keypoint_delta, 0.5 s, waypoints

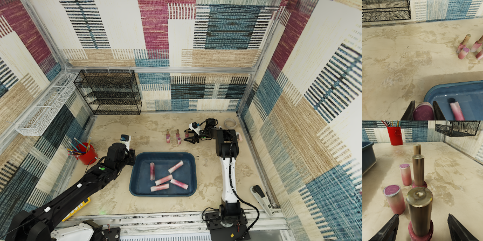R 49 879 639, -98 20 6, 7 2 100, 67. L -252 740 429, 10 61 79, 99 0 -13, 24. Camera 911, 1 75 66, 100 -2 0

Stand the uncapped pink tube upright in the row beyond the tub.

R540467494499503498502500507 L561502527480500503527500498
